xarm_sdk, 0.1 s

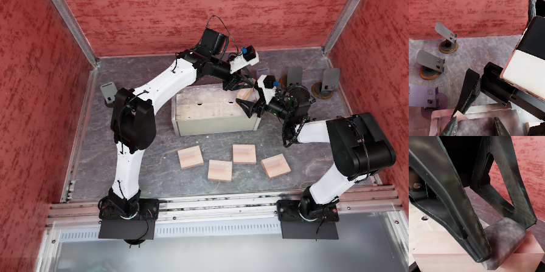R 377 -100 182, 58 81 -7, 82 -58 1, 86. L 388 -105 233, 1 -89 -46, -100 0 -2, 35. Camera -138 35 845, 46 2 -89, 1 -100 -1
right.set_servo_cartesian([376.7, -99.9, 181.5, 175.8, -86.1, 58.9])
right.set_gripper_position(764)
left.set_servo_cartesian([387.8, -104.6, 233.0, -177.9, -62.5, -91.6])
left.set_gripper_position(316)

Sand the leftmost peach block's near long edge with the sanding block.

right.set_servo_cartesian([376.6, -100.0, 181.5, 175.3, -86.1, 59.3])
right.set_gripper_position(408)
left.set_servo_cartesian([411.6, -115.8, 231.1, -178.4, -60.5, -89.6])
left.set_gripper_position(279)
